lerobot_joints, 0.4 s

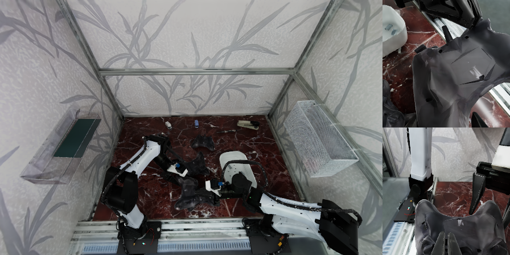R joints 55 65 22 33 -35 -6, 113 29 205, 0 99 -13, 100 0 0, 2. L joints -18 98 74 -85 49 113, 188 104 166, -46 -64 -62, -83 56 3, 52. Camera -82 64 912, 62 -2 -79, -2 -100 0
{"right_j1.pos": 54.9, "right_j2.pos": 65.0, "right_j3.pos": 21.7, "right_j4.pos": 33.3, "right_j5.pos": -34.7, "right_j6.pos": -5.9, "right_grip.pos": 2, "left_j1.pos": -18.4, "left_j2.pos": 98.2, "left_j3.pos": 73.9, "left_j4.pos": -85.4, "left_j5.pos": 49.0, "left_j6.pos": 112.8, "left_grip.pos": 56}

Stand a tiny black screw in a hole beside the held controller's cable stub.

{"right_j1.pos": 55.6, "right_j2.pos": 65.7, "right_j3.pos": 21.4, "right_j4.pos": 34.6, "right_j5.pos": -33.6, "right_j6.pos": -5.1, "right_grip.pos": 0, "left_j1.pos": -18.4, "left_j2.pos": 98.2, "left_j3.pos": 73.9, "left_j4.pos": -85.4, "left_j5.pos": 49.0, "left_j6.pos": 112.8, "left_grip.pos": 13}
